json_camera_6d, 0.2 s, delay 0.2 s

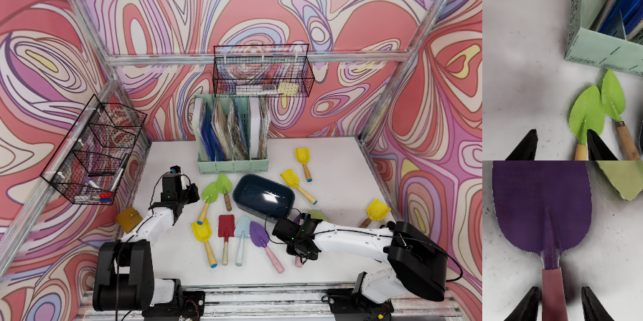R 222 329 830, 17 46 87, 95 14 -26, 42. L -206 122 905, 10 -13 99, 96 -26 -13, 47. Camera 872, -2 -63 -78
{"right": {"position": [0.222, 0.329, 0.830], "rotation": [0.244, -0.878, 0.412, 0.955, 0.143, -0.261], "gripper": 0.042}, "left": {"position": [-0.206, 0.122, 0.905], "rotation": [-0.278, -0.956, -0.094, 0.955, -0.265, -0.131], "gripper": 0.047}}

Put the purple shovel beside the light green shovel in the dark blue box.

{"right": {"position": [0.209, 0.329, 0.830], "rotation": [0.211, -0.883, 0.419, 0.974, 0.154, -0.164], "gripper": 0.006}, "left": {"position": [-0.181, 0.118, 0.887], "rotation": [-0.378, -0.911, 0.165, 0.876, -0.409, -0.256], "gripper": 0.039}}
